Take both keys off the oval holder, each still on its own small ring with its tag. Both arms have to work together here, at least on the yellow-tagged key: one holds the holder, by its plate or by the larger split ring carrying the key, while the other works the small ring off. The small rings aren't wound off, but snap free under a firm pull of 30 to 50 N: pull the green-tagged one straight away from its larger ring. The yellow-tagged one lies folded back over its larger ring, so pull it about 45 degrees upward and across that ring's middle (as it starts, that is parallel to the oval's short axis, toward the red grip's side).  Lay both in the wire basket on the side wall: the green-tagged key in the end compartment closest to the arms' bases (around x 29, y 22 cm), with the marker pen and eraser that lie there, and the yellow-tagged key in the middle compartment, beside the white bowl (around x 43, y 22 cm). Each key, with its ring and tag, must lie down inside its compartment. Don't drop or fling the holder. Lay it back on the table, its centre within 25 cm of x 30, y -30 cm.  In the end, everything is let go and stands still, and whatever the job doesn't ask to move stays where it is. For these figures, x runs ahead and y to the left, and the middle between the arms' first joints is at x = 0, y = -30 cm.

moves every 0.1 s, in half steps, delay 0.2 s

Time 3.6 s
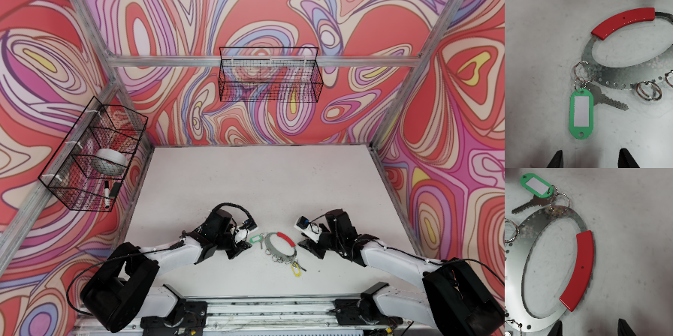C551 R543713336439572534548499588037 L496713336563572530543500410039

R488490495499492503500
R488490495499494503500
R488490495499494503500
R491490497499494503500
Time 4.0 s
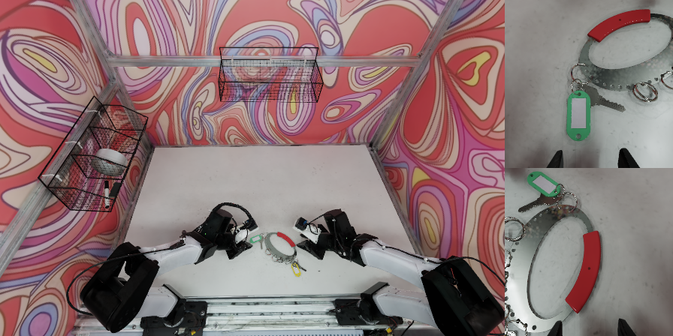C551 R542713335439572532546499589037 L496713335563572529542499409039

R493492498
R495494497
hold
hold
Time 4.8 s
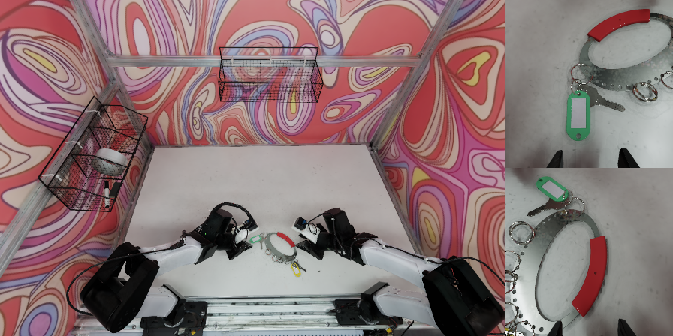C551 R541712335437572530543501590037 L496713335563572529542499409039

R456522528 L517520520
R454522533 L520520523
R459514544507510502500 L522506531505498496500
R464506547509512503500 L523496535508496493500
R468506545509512503500 L523496535508496493500
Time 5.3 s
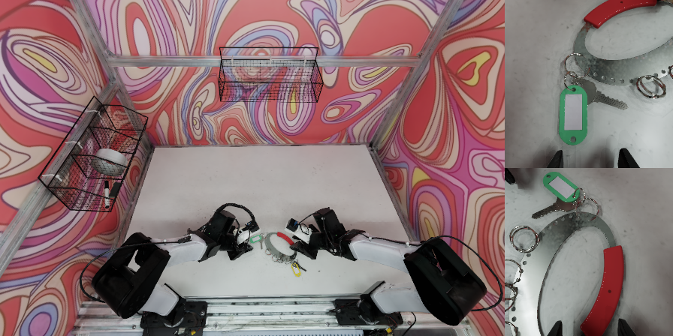C551 R535717335437574524539503592037 L497718335561575525541497409039

R474508539508512504500 L520498530509496495500
R480504536508512504500 L517498526507496496500
R484500530507510502500 L512494526507496496500
R491504526505510503500 L510498524507496496500
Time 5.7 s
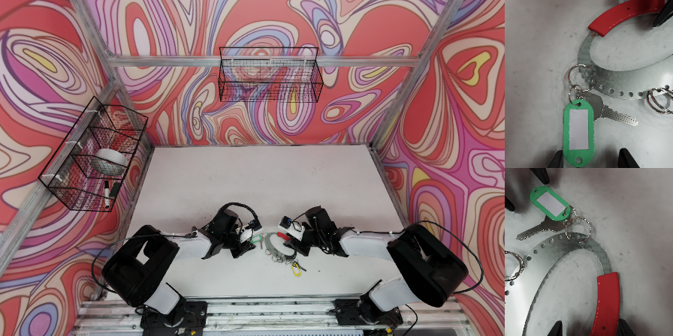C551 R531719338437573526540502592037 L500720337562574525541497409039

R496508520504510501500 L509502522507494496500
R499510517504508501500 L506502519505494496500
R500514515503508501500 L502508514504496499500
R502516514503508501500 L499514511
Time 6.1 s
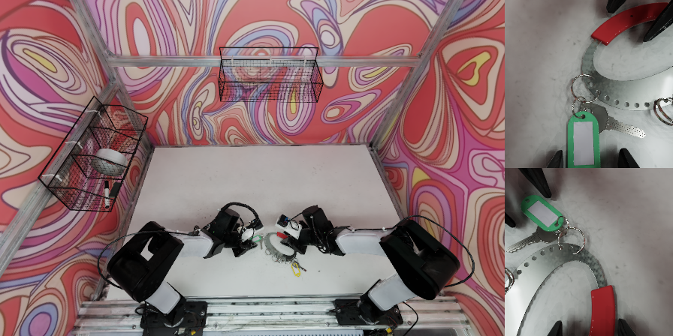C551 R528720341437572527541501591037 L501720339563573527540498409039

R504514511503508501500 L499516509
R505512509502508499500 L495516506
R508512506499508498500 L492516500497494503500
R509512503499508498500 L491516499497494503500
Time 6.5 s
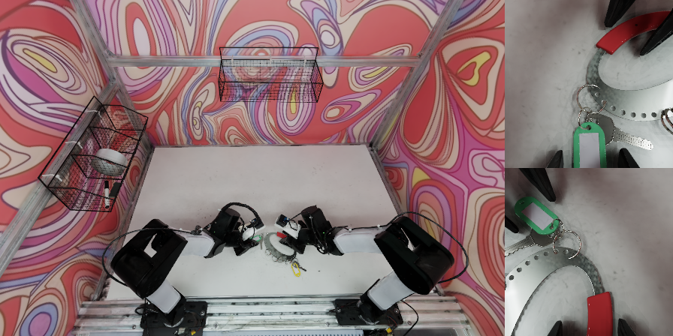C551 R527721342436571528541500591037 L502720341565571528540500409039

R509512503499508498500 L491516499495494506500
R509512503499508498463 L491516499495494506461
R509510503499508498463 L489516497495496506461
R510512497499504496482 L489516493495496504479
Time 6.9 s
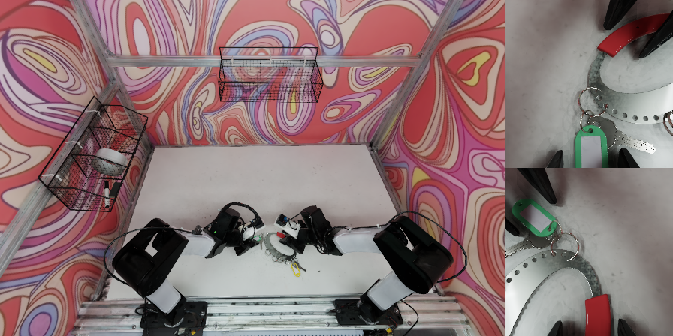C551 R527721343436571529542500591028 L503720341565570529541500409030

R509512495499502496482 L491516492495498504479
R509512495499502496482 L491514492495498504479
R509510495 L491514492495498504490
R508510493 L491514492495498504490
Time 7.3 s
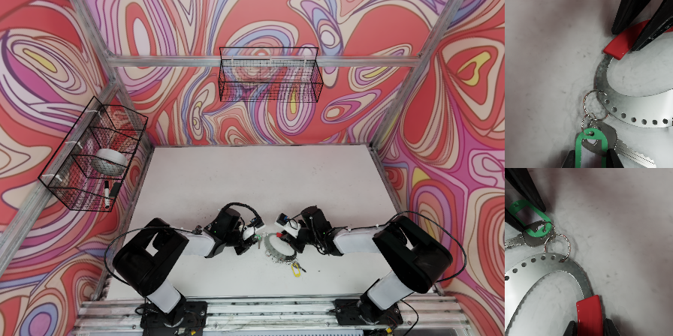C551 R527721343436570531544500590019 L503720342565570530542501409022

R506510494 L491514492495498504490
R506510494 L491514492495498506490
R506510494 L491514492495498506490
R506510494 L491514492495498506490
R506510494 L491514492495498506490
R506510494 L491514492495498506490
R506510494 L491514492495498506490
R506510494 L491514492495500506490
R506510494 L491514492495498506490
R506510494 L491514492495498506490
R506510494 L491514492495498506490
R506492473497498497490 L489498472495504506490
R505476450496496495490 L487482452495510506490
R505462429496494495490 L485466431495514506490
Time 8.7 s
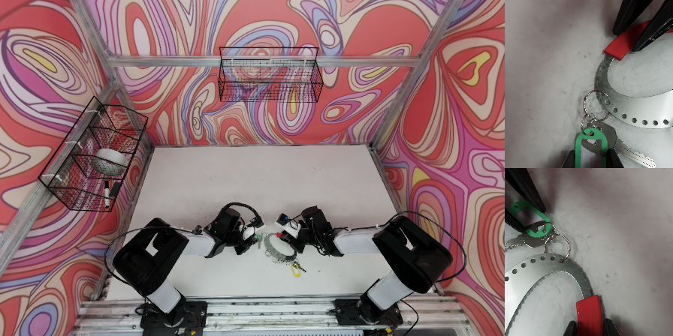C551 R527721343436570532544500590019 L503720342565570530542500409022

R501446429497494499490 L484452428499516503490
R500436439 L486438442504514501490
R502436439497500503490 L487440445504514501490
R503440436495502504490 L485444444503516503490
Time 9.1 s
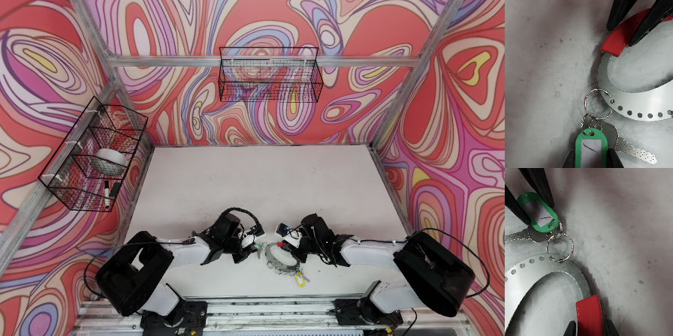C551 R527718333436572527538498592019 L502718332565572522535497406022

R503444434492500502490 L484446440503516501490
R504444432492502502490 L483446438503516503490
R504444432490502503490 L484446440503516503490
R506442431490502501490 L484444442503514503490
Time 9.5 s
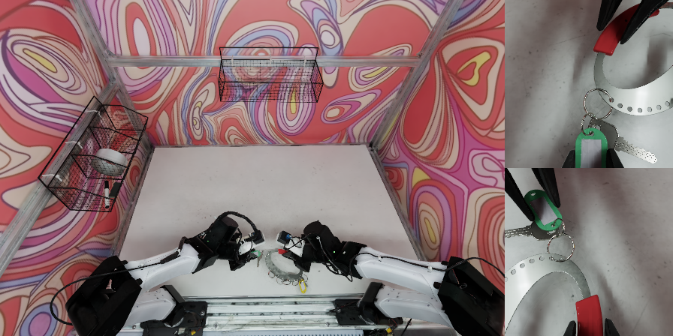C551 R527708322435571527534496594019 L502708321568571516525497403022

R505438436490504501490 L485440446503514503490
R523458466492508496490 L470462476505504509490
R540482494493514490490 L453484504504494513490
R556504512491516484490 L440506523504488520490
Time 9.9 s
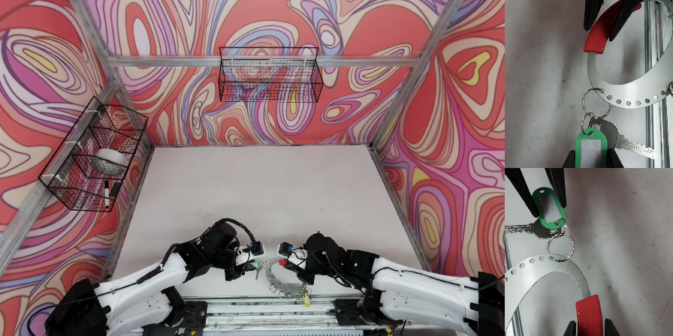C551 R526701310433571524530496595019 L501701310570571508515496401022

R569518514489518478490 L425522529502482527490
R580532509487516473490 L413534525500480534490
R591544503487516466490 L403548519498478540490
R598556499486516460490 L395562514493474546490
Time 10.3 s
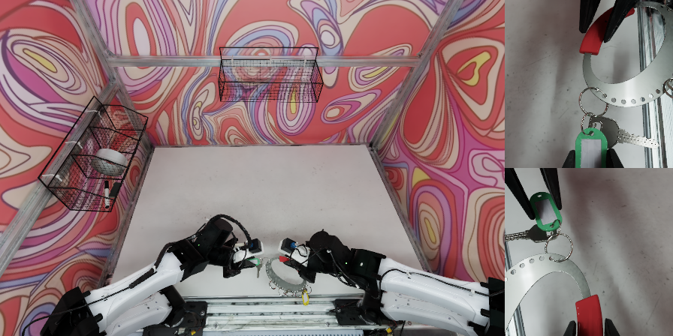C551 R526696312432568527533496594019 L501696311573568508512499401022

R598564493484516457490 L396570509490472549490
R604572491483518453490 L389578507487470552490
R608576492482520449490 L385582508486466555490
R615580494482522447490 L379586508484464557490
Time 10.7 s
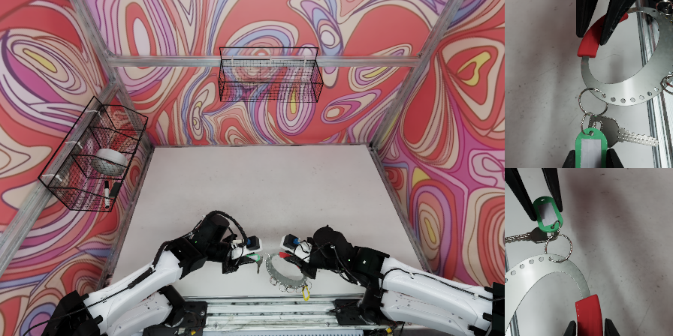C551 R526693315428564528533496594019 L501693314576564509509504400022

R614582490482522447490 L380588506483462560490
R615586487479522446490 L382590503483462560490
R615588485479524446490 L381592501481462560490
R615588485479524446490 L382592503481462560490
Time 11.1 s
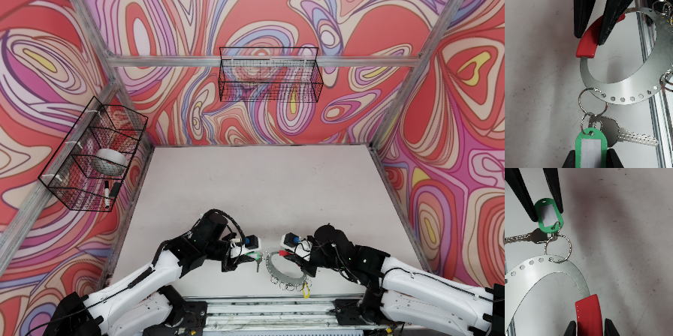C551 R526692316427563528532495595019 L501692315577563510508505400022

R615588485479524446490 L382592503481460560490
R615588485478524444490 L381592501478460559490
R615588485478524444490 L383592501478460559490
R614588483478524444490 L383592501478460559490
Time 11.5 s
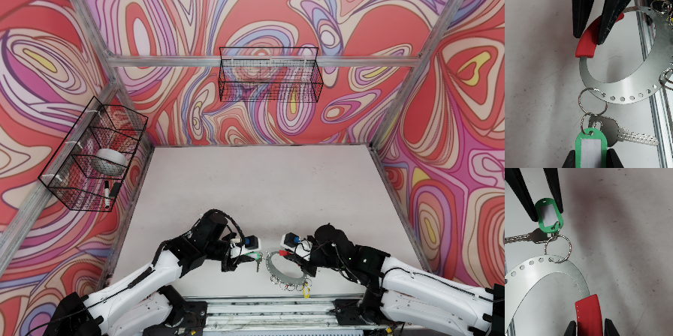C551 R526692316427563528532495595019 L501692315577563510507506400022

R614588483478524444490 L383592501478460559490
R615588485478524444490 L383592501478460559490
R614588483479524446490 L383592501478460559490
R560528492490512476490 L435542493491482532490
R506478506 L475504501504496511490
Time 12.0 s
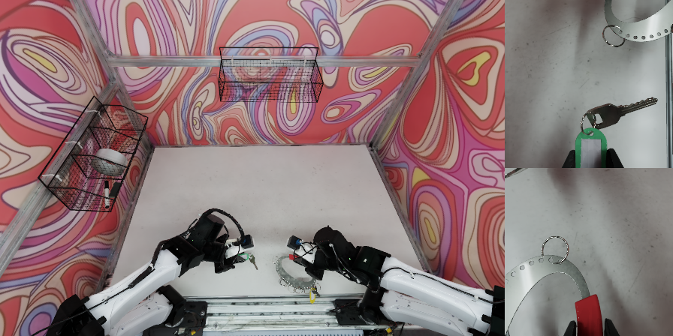C551 R538704315446580528539494592019 L490702316562577514521501402022

R486470515506500513490 L492490509506500500490
R473468515505498517490 L504486511506502494490
R466466513506496519490 L514482510508506491490
R462464514507496521490 L520480511509508489490
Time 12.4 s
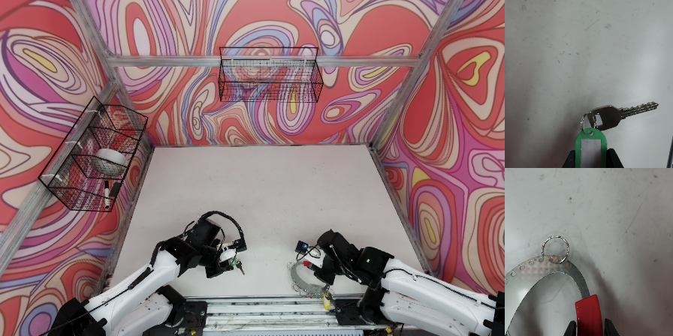C551 R548709313459587527543492590019 L481707315548586514528500404022

R460462514507496523490 L522478510509508487490
R459462515507496523490 L524478509509508487490
R459462515507496523490 L524478509509508487490
R459462515507496523490 L524478509509506487490
